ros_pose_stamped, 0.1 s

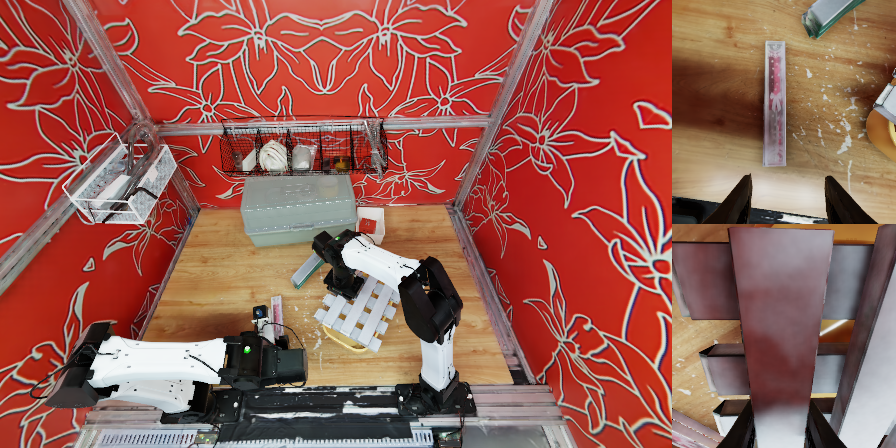R 263 -78 93, -2 -1 -100, -53 -85 2, 32. L 112 109 125, 57 3 -82, 15 -99 7, 50. Camera -134 -63 859, 67 0 -74, -3 -100 -3
right_pose: {position: {x: 0.2628, y: -0.0775, z: 0.0930}, orientation: {x: 0.962, y: -0.274, z: -0.008, w: 0.009}}
right_gripper: {position: 0.0321}
left_pose: {position: {x: 0.1125, y: 0.1091, z: 0.1253}, orientation: {x: 0.951, y: 0.079, z: 0.298, w: 0.009}}
left_gripper: {position: 0.0502}

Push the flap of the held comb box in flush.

right_pose: {position: {x: 0.2640, y: -0.0765, z: 0.1165}, orientation: {x: 0.962, y: -0.273, z: -0.006, w: 0.000}}
right_gripper: {position: 0.0253}
left_pose: {position: {x: 0.1181, y: 0.1115, z: 0.1540}, orientation: {x: 0.947, y: 0.092, z: 0.285, w: 0.120}}
left_gripper: {position: 0.0494}
